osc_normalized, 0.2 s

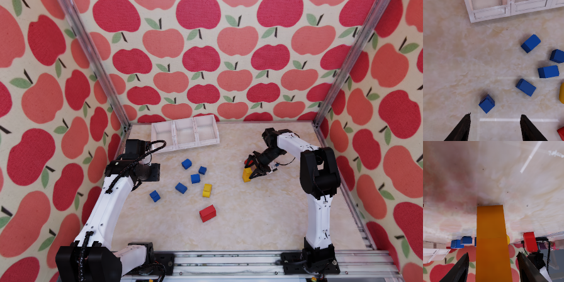R 363 -119 66, -20 62 -76, -97 -22 7, 56. L 294 301 186, 49 -1 -87, -1 -100 0, 56. Camera -126 43 883, 64 2 -77, 0 -100 -2

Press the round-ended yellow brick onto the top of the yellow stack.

[0.000, 0.000, 0.000, 0.000, 0.000, 0.000, -0.19, 0.000, 0.000, 0.000, 0.000, 0.000, 0.000, -0.19]
